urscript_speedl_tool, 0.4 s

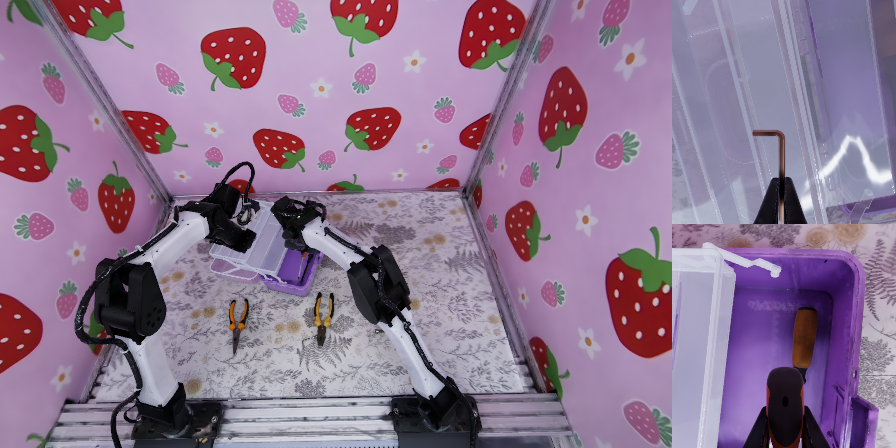R -121 804 573, -6 89 46, 98 14 -14, 22. L -291 776 552, 15 94 30, 89 0 -45, 4. Camera 900, -3 78 63, 100 3 0

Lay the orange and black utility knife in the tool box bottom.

speedl(in_tool([-0.028, 0.010, 0.052, 0.00, 0.00, 0.00]), a=5) # right
rq_move(255) # right
speedl(in_tool([0.000, 0.000, 0.000, 0.00, 0.00, 0.00]), a=5) # left
rq_move(255) # left
